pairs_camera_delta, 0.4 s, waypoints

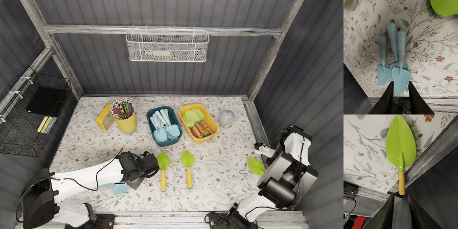R 468 255 820, 9 72 68, 84 -43 34, 31. L -185 277 800, -24 35 91, 79 61 -2, 31. Camera 893, 0 -62 -79

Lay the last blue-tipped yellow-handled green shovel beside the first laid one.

R: position x=+15 y=+17 z=+27 rotation rx=+2.2 ry=-0.1 rz=-3.3 grip=-1 | L: position x=+5 y=-2 z=+9 rotation rx=+6.1 ry=+4.5 rz=-0.4 grip=-9
